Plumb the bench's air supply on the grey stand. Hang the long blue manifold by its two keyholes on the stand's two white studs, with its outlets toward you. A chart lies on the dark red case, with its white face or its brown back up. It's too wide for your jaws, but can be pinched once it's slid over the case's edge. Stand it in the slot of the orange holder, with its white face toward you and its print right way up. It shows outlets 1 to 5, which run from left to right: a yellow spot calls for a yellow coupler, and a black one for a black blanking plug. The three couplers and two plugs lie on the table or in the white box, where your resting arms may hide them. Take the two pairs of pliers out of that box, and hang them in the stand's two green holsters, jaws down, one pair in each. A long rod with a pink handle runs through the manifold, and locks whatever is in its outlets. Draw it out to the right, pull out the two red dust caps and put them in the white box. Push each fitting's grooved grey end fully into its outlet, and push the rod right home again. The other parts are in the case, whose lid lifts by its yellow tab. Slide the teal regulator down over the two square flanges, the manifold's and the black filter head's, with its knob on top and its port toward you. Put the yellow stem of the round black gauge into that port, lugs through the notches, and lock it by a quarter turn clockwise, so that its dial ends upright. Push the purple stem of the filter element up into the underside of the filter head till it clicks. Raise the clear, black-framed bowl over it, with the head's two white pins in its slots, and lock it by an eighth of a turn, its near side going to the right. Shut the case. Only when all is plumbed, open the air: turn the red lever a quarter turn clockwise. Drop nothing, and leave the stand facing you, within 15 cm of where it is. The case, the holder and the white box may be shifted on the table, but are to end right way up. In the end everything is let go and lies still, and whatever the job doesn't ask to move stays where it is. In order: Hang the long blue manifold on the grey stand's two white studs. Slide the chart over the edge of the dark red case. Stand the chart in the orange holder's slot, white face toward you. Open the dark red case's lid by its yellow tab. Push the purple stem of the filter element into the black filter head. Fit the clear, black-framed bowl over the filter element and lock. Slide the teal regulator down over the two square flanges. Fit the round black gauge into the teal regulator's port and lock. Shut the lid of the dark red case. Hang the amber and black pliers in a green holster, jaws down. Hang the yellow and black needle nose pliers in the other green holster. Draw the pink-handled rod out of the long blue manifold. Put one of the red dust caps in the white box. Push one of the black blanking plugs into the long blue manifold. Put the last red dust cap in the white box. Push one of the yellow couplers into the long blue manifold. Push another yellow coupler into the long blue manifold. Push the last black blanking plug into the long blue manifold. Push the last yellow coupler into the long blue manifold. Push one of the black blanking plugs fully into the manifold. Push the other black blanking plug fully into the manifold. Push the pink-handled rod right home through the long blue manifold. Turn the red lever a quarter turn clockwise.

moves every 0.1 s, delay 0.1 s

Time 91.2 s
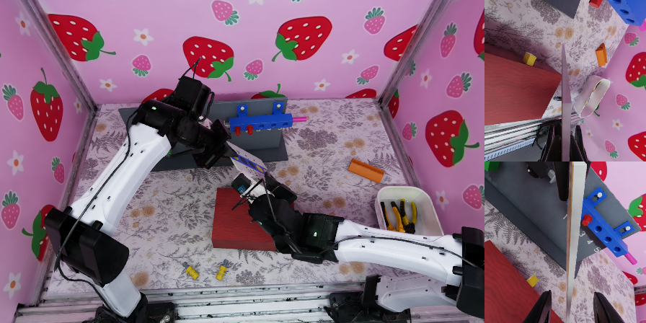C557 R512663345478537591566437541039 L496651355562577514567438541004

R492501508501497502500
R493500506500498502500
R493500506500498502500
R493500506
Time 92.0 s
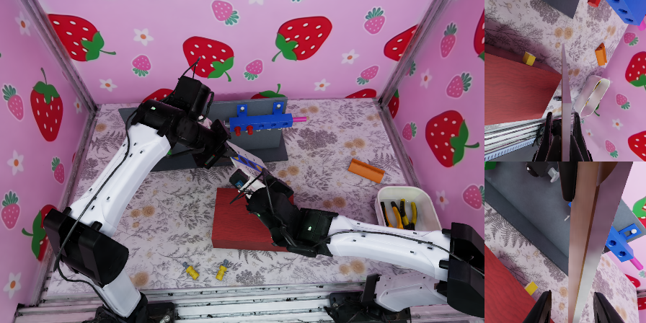C557 R511665349478537590566437542039 L496651355562577514567438541004

R495496500
R495497500
R496497500
R497498500
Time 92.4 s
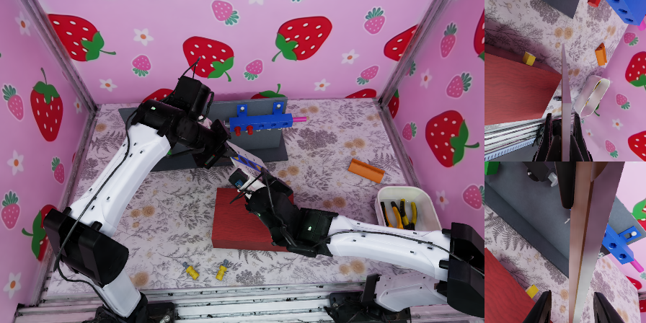C557 R510664349476536590567438542039 L496651355562577514567438541004

R498499500
R499499500
hold
hold
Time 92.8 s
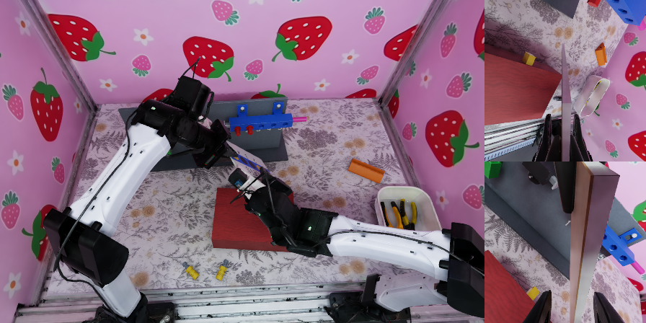C557 R510664349475536590567439542039 L496651355562577514567438541004

R500500500500500500460
R500500500500500500460
R500500500500500500483
hold
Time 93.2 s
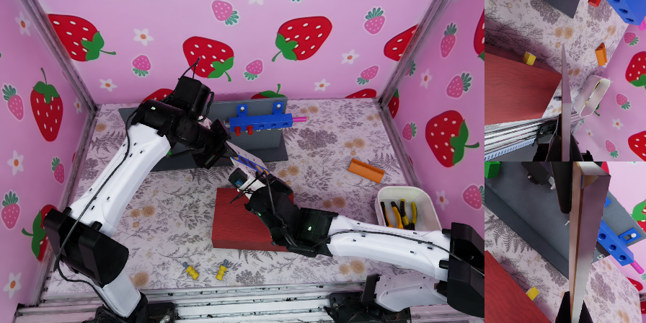C557 R510664349476535590567439542004 L496651355562577514567438541004

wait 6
L501500500500500499526
L501500500500500499526
L500501500499500500519
R502499500 L498503499
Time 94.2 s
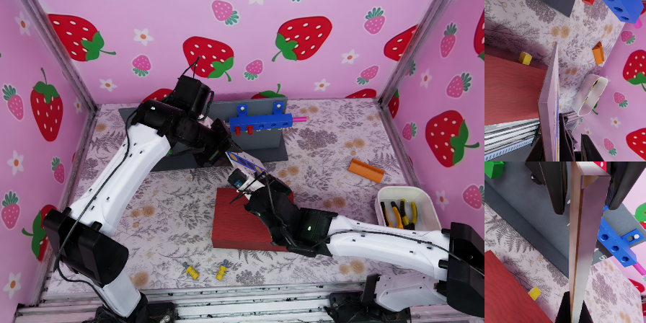C557 R509664349474536590566439544004 L497650355564575514566436540029

R502498500 L497504499
R502498500 L497504499
R503498501 L497504499
R503498501 L498504500
R502498501 L498503501
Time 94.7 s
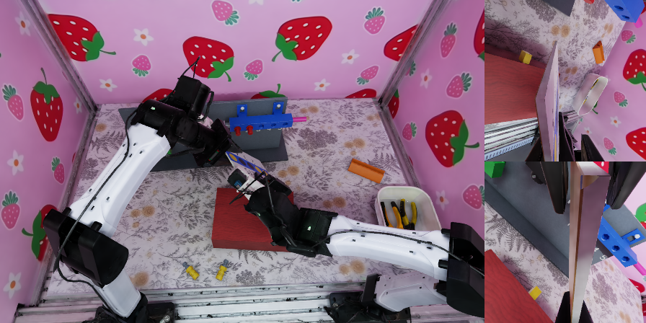C557 R510664349474536590566439544004 L497651355564576513566437541029

R502498500 L499502501
R502498501 L499502502
R501498501 L499502503
L500502503
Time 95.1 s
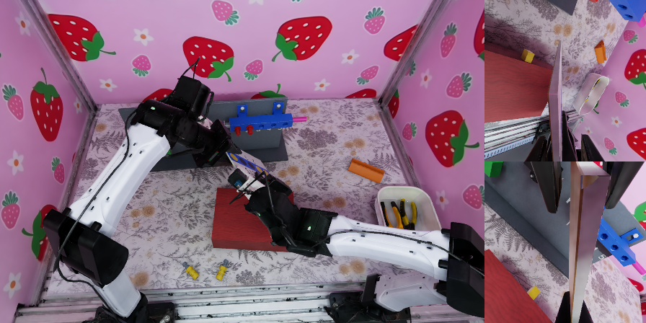C557 R510664349475536590566438543004 L497651354563576513567438541029

L500502502
L500502502
L500502502
L500502501
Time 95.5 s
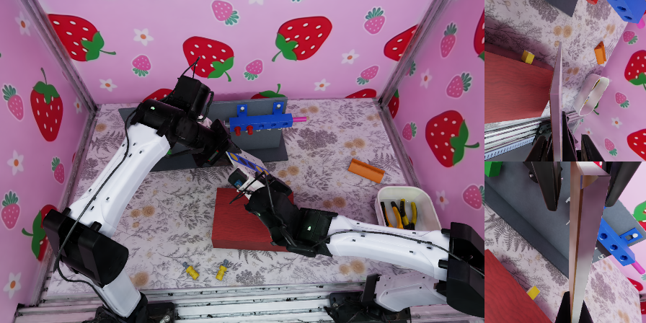C557 R510664349476536590566438543004 L497651355563577513567438541029

hold
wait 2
L497497500
L495494499
L487485497
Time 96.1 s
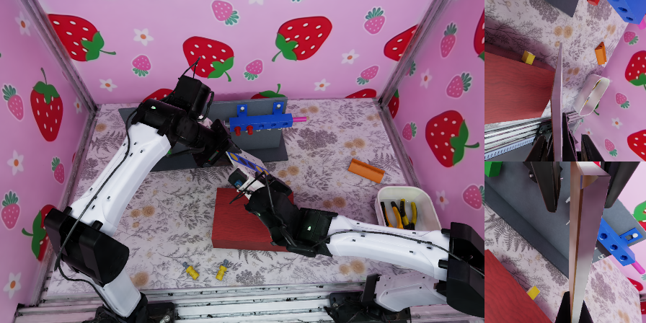C557 R510664349476536590566438543004 L496651355563577513567438542029

L482478495
L473474491502502502500
L467476486502503504500
L455490480505506513500
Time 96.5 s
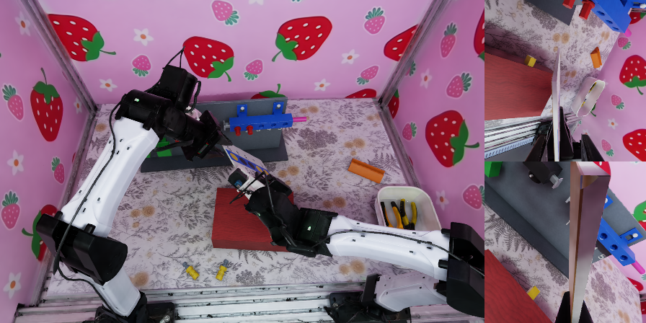C557 R510664349476536590566439543004 L488643356561577518567438541029

L445501475509508521500
L436508472514510527500
L431510470517511531500
L429512471519511533500
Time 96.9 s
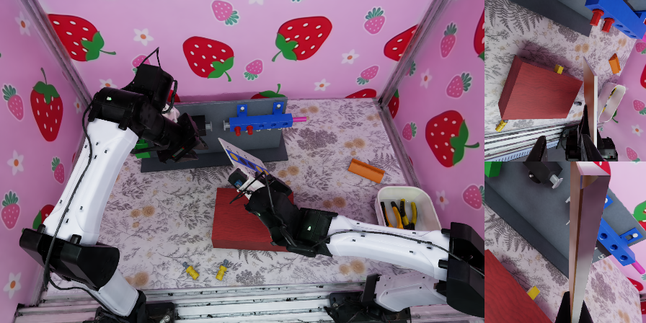C557 R510664349476536590566439543004 L471644350545586523580450532029

L429514476519512534500
L429515480519512535500
L429513485521512535500
L430511488520511532500
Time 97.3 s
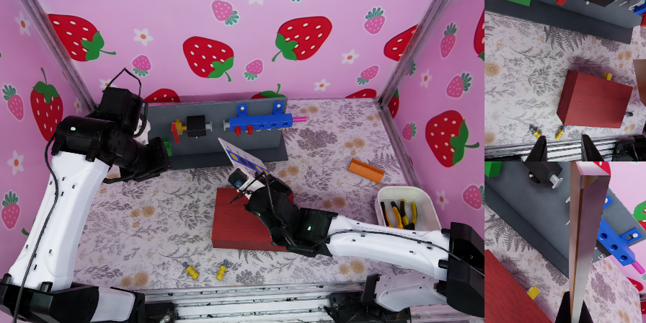C557 R510664349476536590566439543004 L450649341520592534595473517029

L430509489518510529500
L434507491515509522500
L440508492511509517500
L457506496508509512500
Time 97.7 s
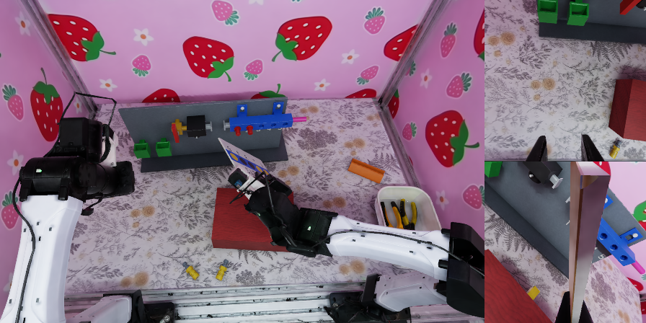C557 R510664349476536590566439543004 L427653335499589545599494514029

L473504499506510509500
R503498502497503503497 L491501502505511505500
R506496504495506505497 L500499503504509502500
R515493510488513512497 L504498503504507501500
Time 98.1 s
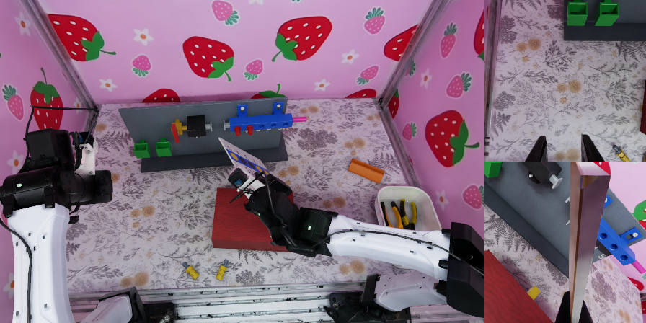C557 R510663349476536590569441542004 L419654334495588547600500509029

R524493515482519516497 L505498502504505500500
R534497518476524520497 L504498502504503500500
R539506516473526521497 L504498501503503500500
R529519506477518513497 L503498501503502500500
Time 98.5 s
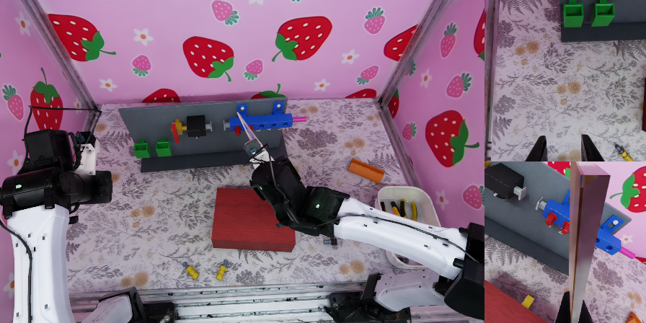C557 R517653356485543589586462533004 L420654334496588548600501506029

R516529497482510505497 L502499501
R505531491488503499497
R499525492491500497497
R498518495494499497497
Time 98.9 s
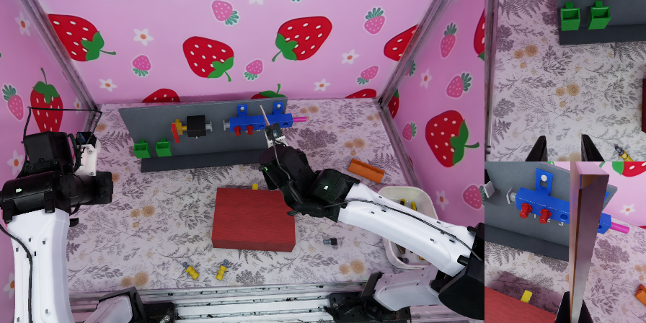C557 R524655358492554584594476525004 L420654334497587550600501504029

R497516496495498497497
R497513497497498497497
R498508498498499498497
R500505499
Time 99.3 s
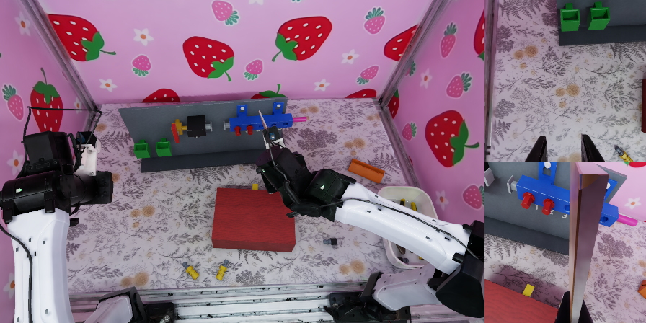C557 R523658357492557582593475527004 L420654334497586550600501504029

R501504500
R501502500
hold
R501501500
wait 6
R516500506494510507497
R531498512487519514497
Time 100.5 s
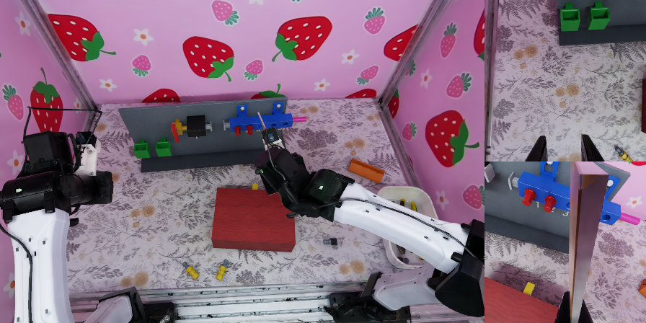C557 R523660357492558581593475526004 L420654334497587550600501504029

R543497517483527521497
R549492518482532526497
R549496513481533527497
R547501510480533527497
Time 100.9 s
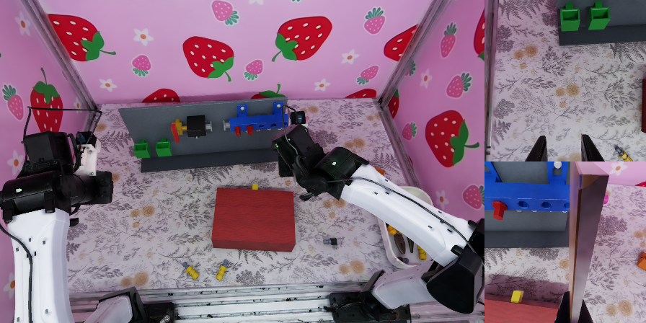C557 R539658365504570571600497497004 L420654334497587550600501504029

R547506509480534527497
R547507508481535527497
R546508507482535527497
R545507507484535527497
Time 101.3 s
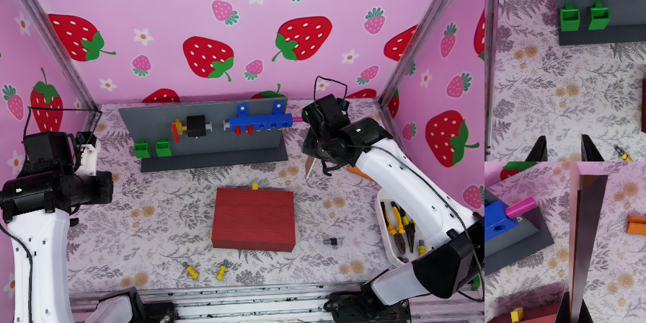C557 R557661371509583554589517459004 L420654334497587550600501504029

R544507507485536526497
R542507507485536526497
R541507508486536526497
R540508507486537526497
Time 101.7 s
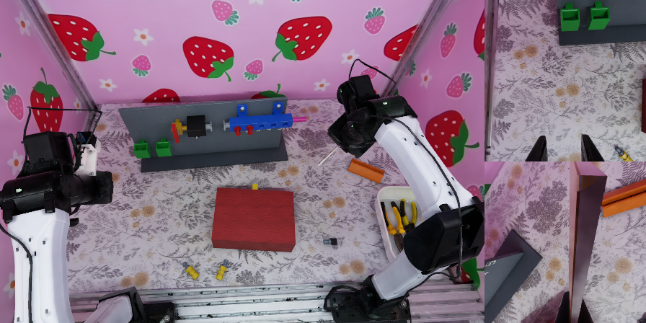C557 R574664377507592539560527425004 L420654334497587550600501504029

R538509506486537525497
R537509505486537525497
R535509504486538524497
R534508502486538524497
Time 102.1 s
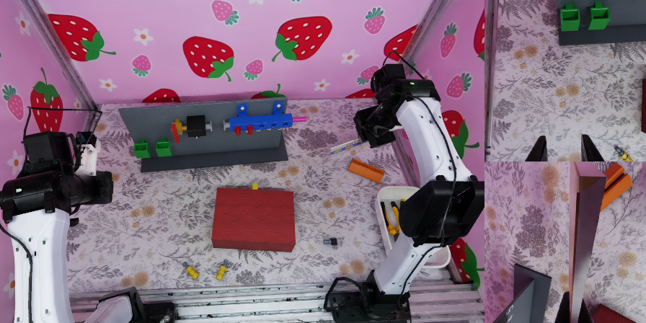C557 R589669382500597525519525405004 L420654334497587550600501504029

R532508501486539524497
R530508499485539525497
R527514498485537524497
R523520496486535523497
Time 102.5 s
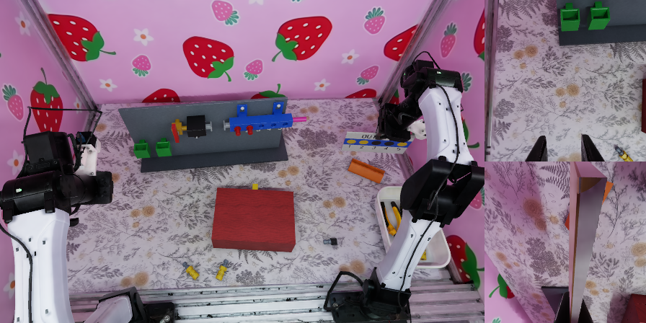C557 R604673387489598518476515404004 L420654334497587550600501504029

R510524492488524517497
R499524491492514512497
R493517492495507508497
R491513495498503506497
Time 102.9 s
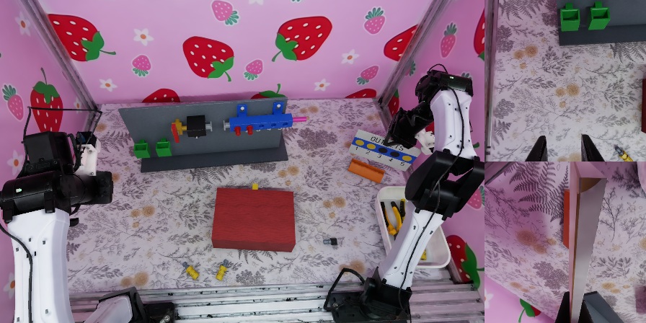C557 R609683385481598510456501410004 L420654334497587550600501504029

R494499499501502504497
R494494499502501503497
R494490497502500503497
R494490496501500503497
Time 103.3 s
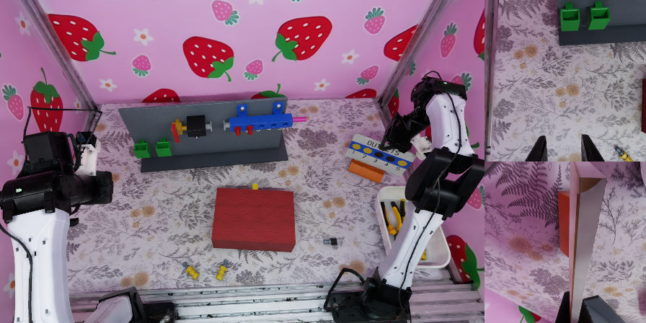C557 R609686387481597511454501411004 L420654334497587550600501504029

R493490494501500503497
R493489494500500503497
R494489494500500503497
R496490495
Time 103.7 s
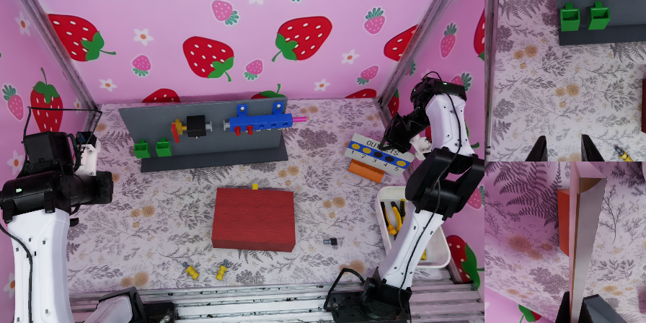C557 R608685386479597511454500411004 L420654334497587550600501504029

R497491496
R499493498
R500496499
hold
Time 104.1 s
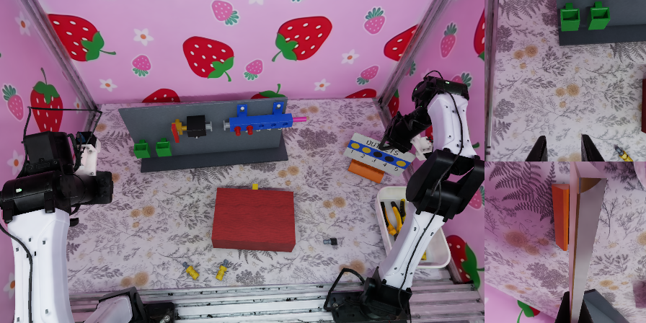C557 R607683385477597511454500411004 L420654334497587550600501504029

hold
hold
R501501501
R501501501
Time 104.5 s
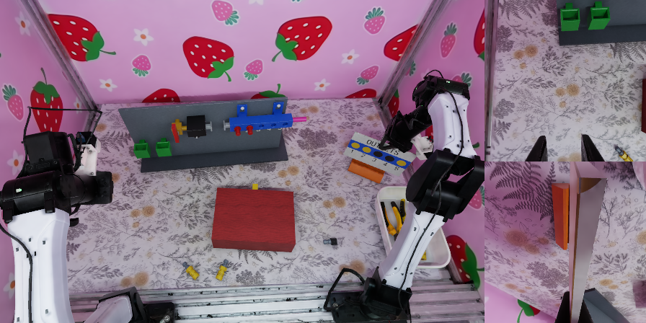C557 R607683385478597512454500411004 L420654334497587550600501504029

R501502501
R501502501
R501502500
R501502500
R501502500
R500505501
R500508500
R500508500
R500511500500501499497
R499510500
R500508500
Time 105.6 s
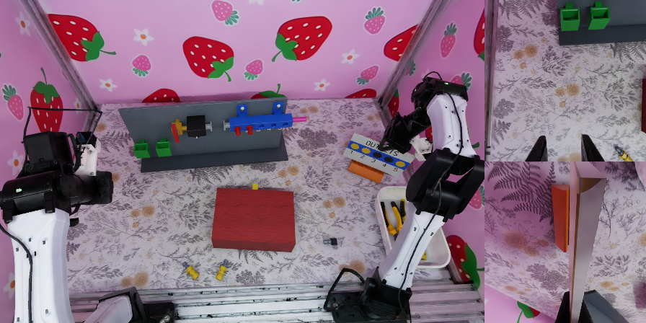C557 R607686385477597511454499411004 L420654334497587550600501504029

R500503501
R500499502
hold
hold
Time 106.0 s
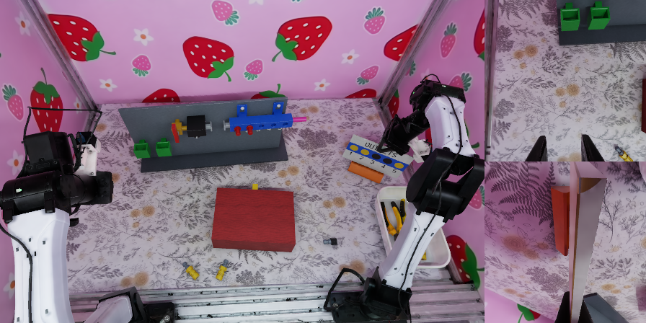C557 R607686385478597512453500411004 L420654334497587550600501504029

hold
hold
hold
hold
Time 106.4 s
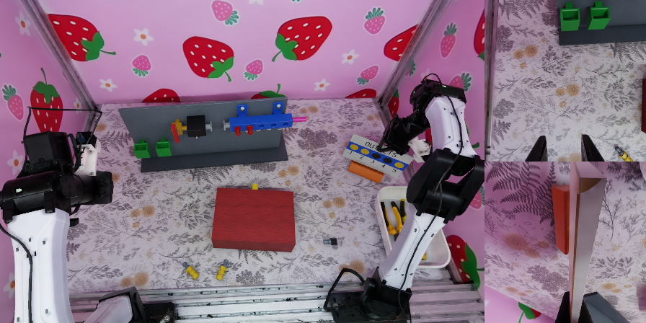C557 R607686385478597512453501412004 L420654334497587550600501504029

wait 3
R500502499
R500503499
R501505499
R502506500
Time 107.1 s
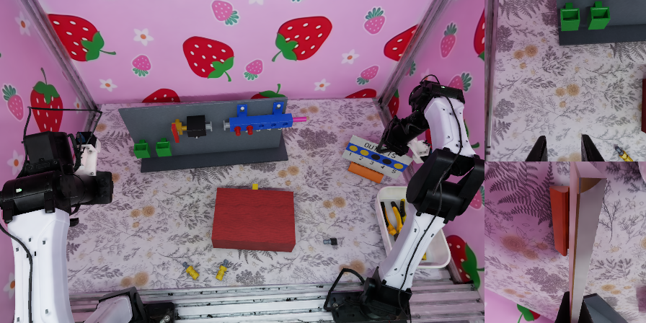C557 R607687385478597511453500412004 L420654334497587550600501504029

R503508501
R503509500500501499497
R503507500
R503506500
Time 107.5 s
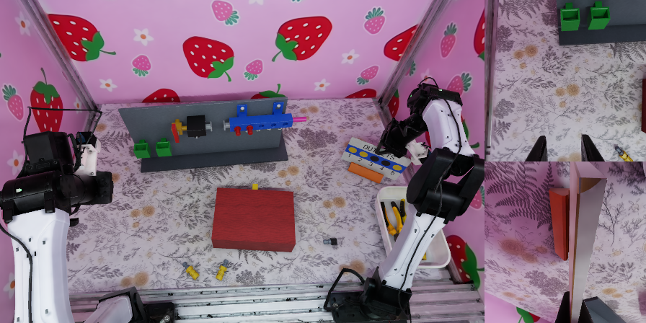C557 R607690385478597512453500412004 L420654334497587550600501504029

R502506500
R502507500
R502506500
R502505500
